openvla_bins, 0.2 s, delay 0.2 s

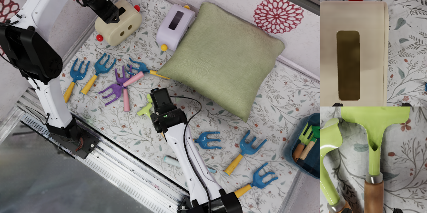R 16 44 712, -7 2 100, 93 -36 7, 40. L -193 -362 684, 24 -2 97, 69 71 -15, 55. Camera 756, 0 -20 -98

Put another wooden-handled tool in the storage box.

129 130 137 126 128 127 119 128 128 128 128 128 128 163
